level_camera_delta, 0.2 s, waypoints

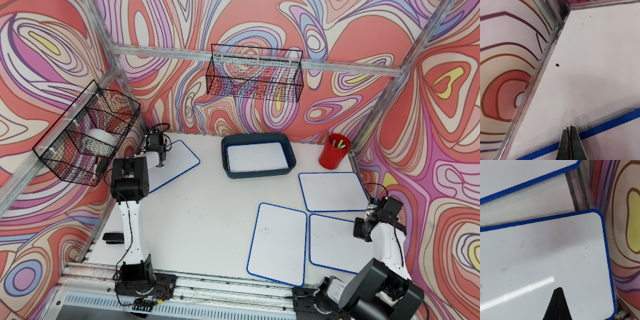R 491 793 299, 33 91 25, 90 -22 -38, 0. L -427 861 733, -50 61 61, 86 40 31, 0. Camera 881, 2 78 63, 100 -3 0

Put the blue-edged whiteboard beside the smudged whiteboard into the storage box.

R526507486496487494500 L512508494496503496500
